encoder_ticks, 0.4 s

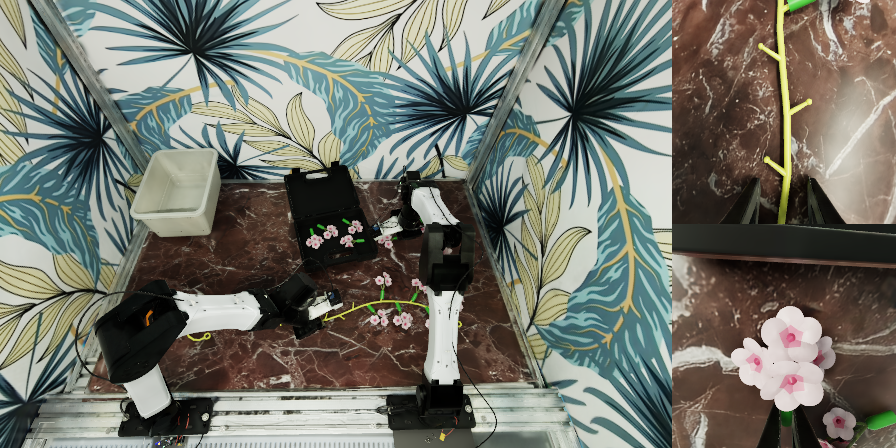R joints -1 136 115 -62 -4 -106, 489 -298 22, 10 6 -99, 96 26 11, 9. L joints -54 104 53 -7 8 15, 222 -45 14, 17 -51 -84, -95 -31 0, 34. Camera -99 -74 880, 60 -2 -80, -2 -100 1
2037,3597,3359,1339,2008,842,9,1432,3235,2652,1971,2143,2223,34

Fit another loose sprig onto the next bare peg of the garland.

2056,3541,3411,1210,2001,1011,2,1432,3235,2650,1976,2143,2223,17
